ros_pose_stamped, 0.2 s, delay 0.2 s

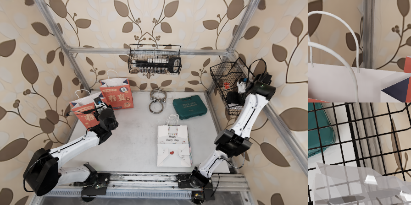R 363 -525 322, 51 -11 -85, -20 -98 1, 83. L 346 276 298, 76 65 -1, 65 -76 -1, 24. Camera -118 -60 891, 63 0 -77, 1 -100 0
right_pose: {position: {x: 0.3634, y: -0.5252, z: 0.3221}, orientation: {x: 0.958, y: -0.093, z: 0.270, w: 0.031}}
right_gripper: {position: 0.0826}
left_pose: {position: {x: 0.3462, y: 0.2760, z: 0.2983}, orientation: {x: -0.668, y: -0.244, z: -0.658, w: 0.247}}
left_gripper: {position: 0.0237}

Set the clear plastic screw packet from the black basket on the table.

right_pose: {position: {x: 0.3651, y: -0.5293, z: 0.3224}, orientation: {x: 0.952, y: -0.153, z: 0.262, w: 0.044}}
right_gripper: {position: 0.0813}
left_pose: {position: {x: 0.3461, y: 0.2761, z: 0.2985}, orientation: {x: -0.668, y: -0.244, z: -0.659, w: 0.246}}
left_gripper: {position: 0.0243}
